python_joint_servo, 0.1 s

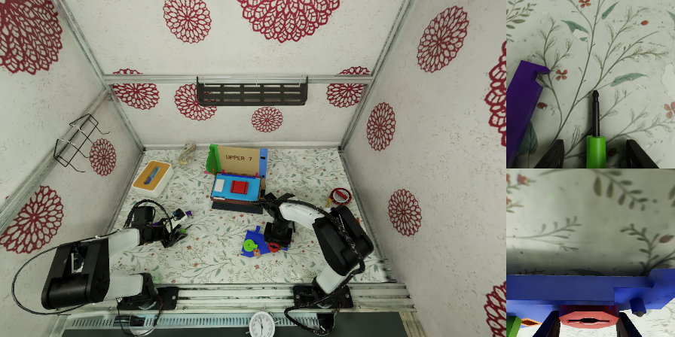R joints 32 95 53 -57 -13 48, 178 -148 30, -22 11 -97, -28 -96 -5, 42. L joints 7 78 21 -9 33 50, 246 243 15, 41 -50 -76, -78 -63 0, 48. Camera -130 -64 879, 64 0 -77, -1 -100 0
right.servo_j([0.561, 1.666, 0.926, -0.996, -0.233, 0.829])
right.gripper.move(0.042)
left.servo_j([0.126, 1.363, 0.364, -0.161, 0.582, 0.879])
left.gripper.move(0.048)

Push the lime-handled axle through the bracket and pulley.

right.servo_j([0.560, 1.697, 0.907, -0.978, -0.198, 0.817])
right.gripper.move(0.000)
left.servo_j([0.126, 1.363, 0.364, -0.160, 0.581, 0.878])
left.gripper.move(0.043)
